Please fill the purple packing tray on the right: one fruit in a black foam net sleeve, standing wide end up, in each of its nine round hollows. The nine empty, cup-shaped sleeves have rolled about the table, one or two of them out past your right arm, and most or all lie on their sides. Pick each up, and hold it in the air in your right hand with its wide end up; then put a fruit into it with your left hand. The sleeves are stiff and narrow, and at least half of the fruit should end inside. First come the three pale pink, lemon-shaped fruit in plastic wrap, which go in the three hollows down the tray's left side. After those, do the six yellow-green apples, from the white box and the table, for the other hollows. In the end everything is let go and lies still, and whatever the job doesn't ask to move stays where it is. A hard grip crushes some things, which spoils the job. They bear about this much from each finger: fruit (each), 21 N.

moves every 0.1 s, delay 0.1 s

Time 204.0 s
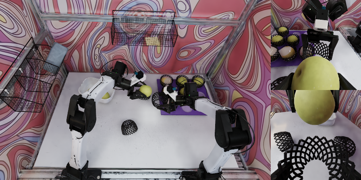C552 R543682379408534520522503597089 L525665384593535489490494401072

L502477492504504493500
L502476492504504493500
L502478493504503494500
L501480494504503496500
L501483496505502497500
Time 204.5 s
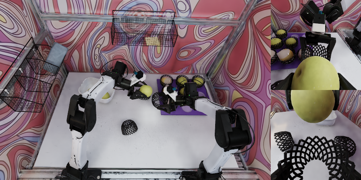C552 R543683378408534520522503597089 L526664383594531486487494401072

L500485497504501498500
L499491497
L499494498
L499498499
hold
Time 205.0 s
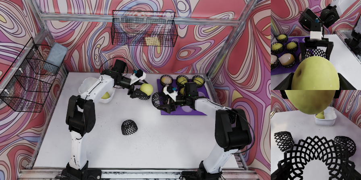C552 R543683378408534520522503597089 L526659382595529486486499401072

L500503500
L500503500
L500503500
L500503500
L500503500
L500503500
L499503501
L499503501
L499503501
L500503500
L499503501
L499503501
L500502501
L500502501
L506502501
L512502501501499501500
L526501501502499501500
L537501502504499501500
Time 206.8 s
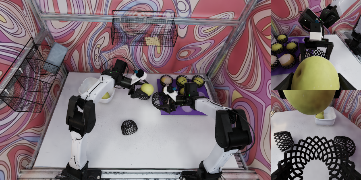C552 R543682379408535520522503597089 L527659382594530486486499401072

L542504502504499500500
L542508503503498500500
L536519506
L532530508499497501500
R498501499 L526540506497498502500
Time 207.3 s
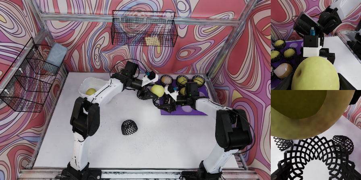C552 R545682379409535521524503597089 L541658379594530487485503401072

R495501498 L524545503496499503500
R496500498 L519540501497500502500
L511530505
R502501501 L506519509
R502501502 L504513510
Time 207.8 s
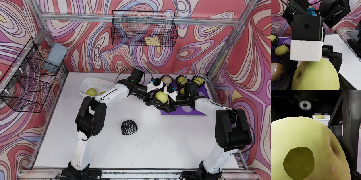C552 R543682379408535520522503597089 L547669376593532484484497401072

R502501501 L503512510
R502501501 L503513509
L502513509
L502513509
L502513507500498501508
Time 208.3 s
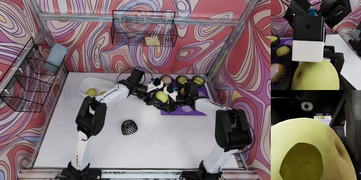C552 R543682379408535520522503597089 L548670377594531485484499401072

L501508506500498501508
L500503504500499500506
L499504502
R499498499 L498505501
R499498499 L498506500
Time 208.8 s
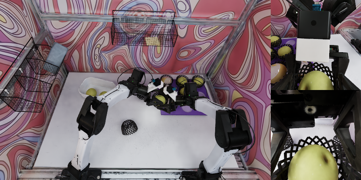C552 R544683379409536521523503597089 L548671379594531486485500401080

R499498499 L494503502
L490501503498499501500
L482498503498498502500
L476494501497497503500
R502497501500501501490 L468490500498496504500
R506496502500502500490 L462483498500495504500
R515492506501506499490 L457477499503493505500
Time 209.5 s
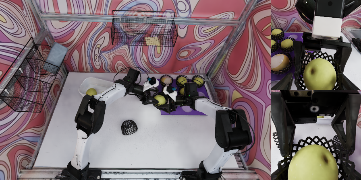C552 R544683379409536521523503597089 L542673382594533488489495401080

R523487509502510499490 L456475499505491505500
R532482512503514497490 L462476498505492504500
R538480514504517496490 L469480496505494504500
R528487510502513496490 L481484495504497503500
R529491510501514496490 L484487495503497503500
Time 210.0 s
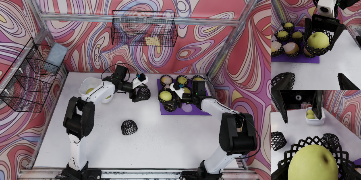C552 R552678383412535532533498594089 L527669385592539500502495400080

R532492511500516495490 L483488494503497503500
R526494509499513496490 L486486493503498502500
R531490510500515495490 L486483494504498501500
R534489512500517495490 L488483494504499501500
R540490515500519495490 L488484493504499501500
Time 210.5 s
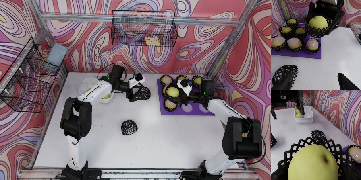C552 R562673387419536545547494588089 L522669386591542504507495400080

R544491517501521495490 L488484493503499501500
R545497518500522495490 L487484493504498501500
R544501518500522495490 L488484493504498501500
R544506518500522495490 L488484493504499501500
R545510517499522495490 L489483494504499501500
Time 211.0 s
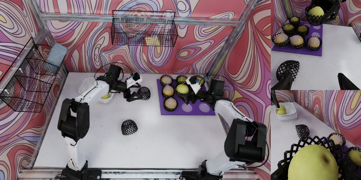C552 R579672393434541563566492575089 L518669386590544507510495401080

R545514516498522495490 L492484494503500501500
R546517517498523495490 L494484493504500501500
R546520517497523495490 L497483493504501500500
R547523517496523496490 L498482493505501500500
R548526517496523496490 L498481493505501499500
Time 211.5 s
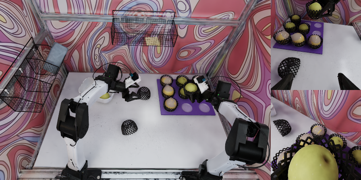C552 R594675397452544576581490557089 L516670386589545508512494401080

R549526517496524496490 L498481493505501499500
R549526517496524496490 L498483494504501499500
R549524516496524495490 L499491496
R550523516497524495490
R551519517498524495490 L500504500
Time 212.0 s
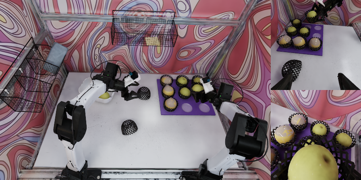C552 R608684402472551581592490537089 L515664385589544510511500401080

R551516519499524495490 L500503500
R552512520499524494490 L501503501
R550507522502523495490 L501503501
R548504523504522495490 L501503501
R540500526510518498490 L501503501
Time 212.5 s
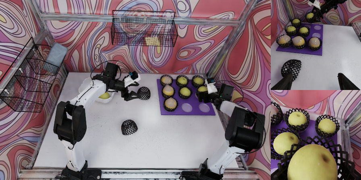C552 R623693406493557582598489516089 L515664384589544509511499401080

R532495529515515500490 L501503501
R517495529520510504490 L501503501
R505496529522506507490 L501503501
R499504522519503508490 L501502501
R496513514513502508490 L501502501
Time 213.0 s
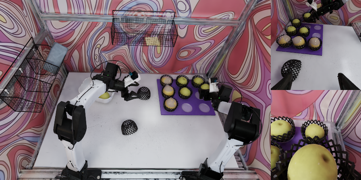C552 R629696414499545589600493504089 L515664384589544509511499401080

R496516509509501507490 L501502501
R497511507507502505490
R498508507507502503490
R500508506507502502490
R500510505506502501490
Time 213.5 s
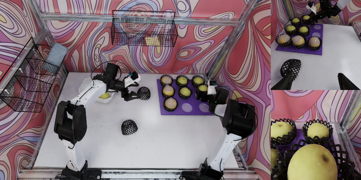C552 R627702416496539592600501504089 L515665385589545509511498401080

R500512503504502500490
R501510502503503500490
R501509503503503500490
R501509503503503499490
R501510502503503499490
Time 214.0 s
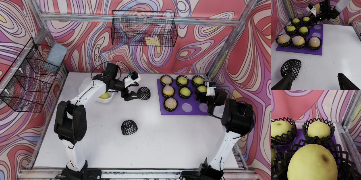C552 R627705417494536593600503505089 L515665385589545509511499401080

R502508501502503499490
R502506501502503499490
R502504501502503499490
R502504501502503499490
R502504501502503499490
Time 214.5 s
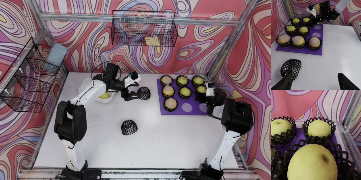C552 R626706417494535593600502505089 L515665385589545509511499401080

R502505501
R503503501
R503500500
R503498500
R502498500
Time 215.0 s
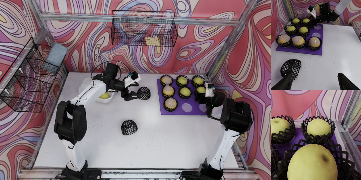C552 R627708417496534594600502503089 L515665385589545509511499401080

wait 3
R500501500 L496501501500499501500
R500502500 L493503502499497502500
R500506500 L483507506497493505500
R501510500 L474511509495489508500
R501512500 L462517513493484512500
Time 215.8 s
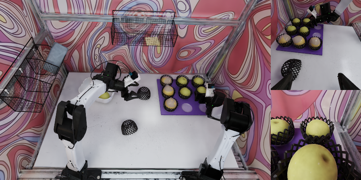C552 R627708418497534594600501502089 L514665385589545510512498401080

R501511499 L455520513492481515500
R501506500 L452520512491480516500
L452519510491479516500
R501501500500500500514 L451517509492479516500
R501502500500500500507 L451515509492479516500
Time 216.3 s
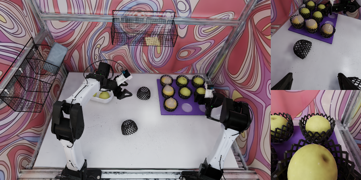C552 R627710418497534594600501502089 L500672392578559523534492406080

R501502500500500500506 L450514508492479516500
R500506499 L450513508492479516500
R500509498497500502500 L450511509492479515500
R500509497496500502500 L450510510493480515500
R500509497496500502500 L449512511492480516500
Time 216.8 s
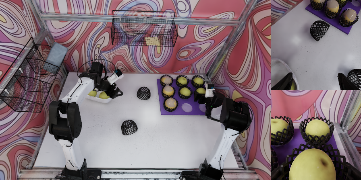C552 R627709418498531595600500502095 L483678397561573533556490418080

R499509498496499501500 L449517510491479516500
R499507498497499501500 L449522509489479516500
R499505499 L449526508488479516500
R500503498 L448525508488479516500
R502502497 L448523507489479517500
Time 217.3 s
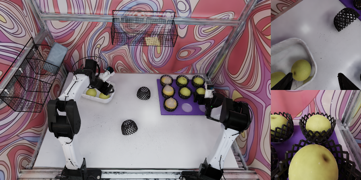C552 R627711417497535594600502503095 L467682404540583538574494433080

R502502491 L448521506489479517500
R502503485 L448520505488479517500
R502496475 L449520506489479515500
R501484470 L449520506489479515500
R500464469503500498500 L456519502490482513500
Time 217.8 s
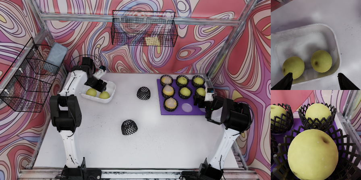C552 R627715412496538592600504503095 L451688410518591537588501453080

R499454468501500499500 L464517499491486511500
R498454477 L473513495492490509500
R494455478501498498500 L477511494493491508500
R490463475498497498500 L478510495494492507500
R488467472496496498500 L478511495494492507500
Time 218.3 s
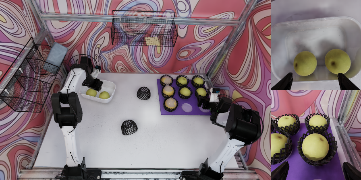C552 R626702402496537593600505502095 L443692413506594533593506464080

R484462475498494496500 L479511496494493507500
R481461479500493495500 L481511495495494506500
R479467482501493495500 L484510494495495506500
R473477487499490495500 L484510494495495505500
R465484492498488495500 L484511494495495506500
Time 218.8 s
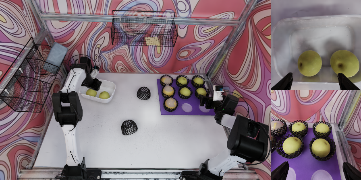C552 R623688395493537592600501507095 L440694414502595531595508468080

R456492498496484495500 L484513495495495506500
R454492503496483495500 L483513495495495506500
R455490507497483495500 L484513495496496505500
R456488508497483495500 L485512495496496505500
R457492508497483496500 L487509495497497504500
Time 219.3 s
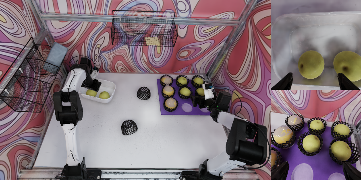C552 R606687396477545587597499526095 L438697414500596529595509471080

R457497507495483496500 L488509495497497504500
R457502507494483496500 L489509495497497504500
R456504506494482496500 L489509494497497504500
R456503505494482496500 L489509494496497504500
R456502505494482497500 L489509493496498504500
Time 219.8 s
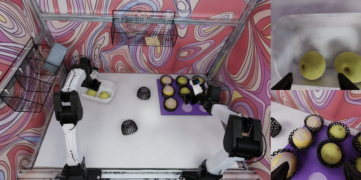C552 R589687400461551577589498546095 L437697414499595530595510472080

R456501505494482497500 L491509493496498504500
R455501504494482497500 L494507493497499503500
R455503502493482496500 L497505494497499501500
R456504500492482496500 L499503496
R457507497490480494500
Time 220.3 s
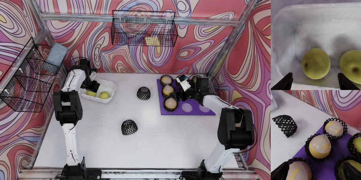C552 R574688403449558564578500562095 L435699413495596527596512473080

R458509494488479493500
R458510491486478491500
R458511488485477490500
R459508492488477489500
R460506496491478489500 L501499501
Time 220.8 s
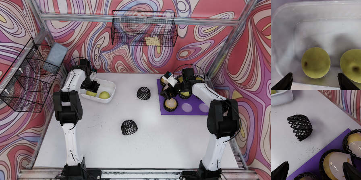C552 R557690407442569543561502579095 L435699412495596526596512473080

R473505494494484492500 L501499502
R478505495495486492493 L500498502
R482505496496488492493 L500498502
R481503503498488493500 L500497502
R484505498497490494500 L500497502
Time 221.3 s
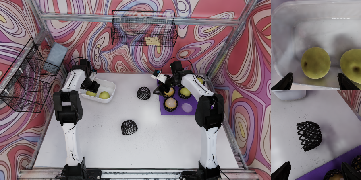C552 R543690411441576526542502591088 L434700412495597526596512473080

R487508493496491494500 L500498501
R490510492495493495500
R491509493496494495500
R492509494496494496500
R492508493497495496500
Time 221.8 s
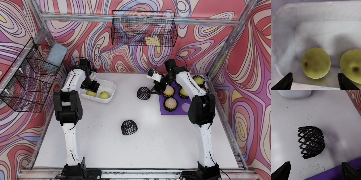C552 R537692412442579519534502594088 L434699413495596526596512474080

R495506494498496497500
R496506493498497497500
R496507495499497497500
R496507497499497498500
R496505497499497498500
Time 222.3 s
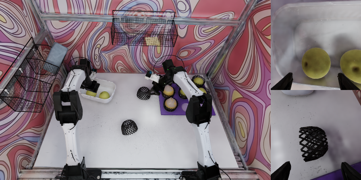C552 R536694411443580517532503595088 L434699413495596526596512474080

R497503496
R498501496
R498500495
R498500495
R499501496
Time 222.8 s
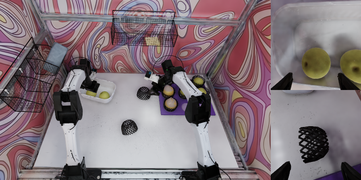C552 R535696411443581515531503595088 L434699413495596526596512474080

R499501497
hold
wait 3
R503499501500500503500
R506498502501499505500
R508496503502497511500
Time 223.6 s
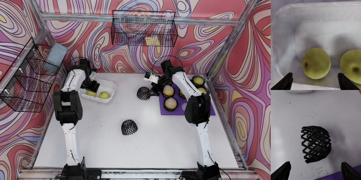C552 R535696410444582514529503596088 L434699413495596526596512474080

R508494502503494518500
R513491503505493521500
R513484505507493522500
R507478505509493519500
R499476504509493517500
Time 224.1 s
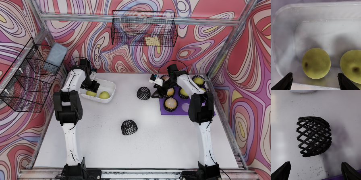C552 R540702410433574510525510596088 L434699413495596526596512474080

R496481502508494515500
R494485499506494513500
R494489498504496510500
R492489498504497508500
R492492498503497506500
